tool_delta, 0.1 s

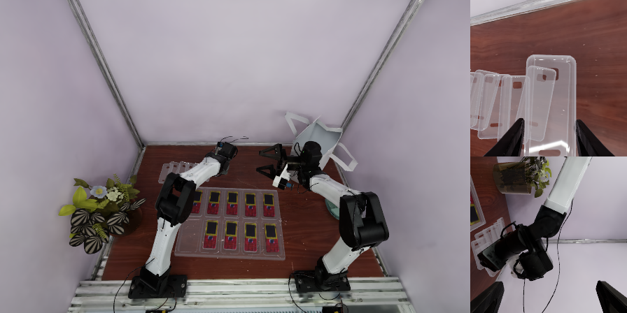R 120 612 495, -100 1 2, -1 -100 2, 94. L -81 815 626, -25 78 58, 96 28 4, 52. Camera 903, 2 76 65, 100 -3 0

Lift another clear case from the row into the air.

R498488509500502516500 L508486461487508508498
